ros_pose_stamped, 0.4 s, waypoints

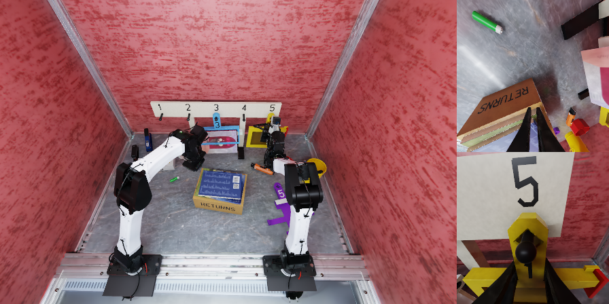R 591 -270 219, 100 0 -2, -1 -100 -6, 34. L 394 81 130, 16 -9 -98, 86 -48 18, 10. Camera -125 -63 881, 63 0 -77, 1 -100 0
right_pose: {position: {x: 0.5906, y: -0.2699, z: 0.2193}, orientation: {x: -0.712, y: 0.022, z: -0.701, w: 0.019}}
right_gripper: {position: 0.0339}
left_pose: {position: {x: 0.3936, y: 0.0808, z: 0.1298}, orientation: {x: 0.860, y: 0.502, z: 0.046, w: 0.080}}
left_gripper: {position: 0.0100}

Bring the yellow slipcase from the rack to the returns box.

right_pose: {position: {x: 0.5766, y: -0.2706, z: 0.2338}, orientation: {x: -0.673, y: 0.010, z: -0.740, w: 0.007}}
right_gripper: {position: 0.0000}
left_pose: {position: {x: 0.3751, y: 0.0505, z: 0.1298}, orientation: {x: 0.880, y: 0.466, z: 0.042, w: 0.082}}
left_gripper: {position: 0.0094}
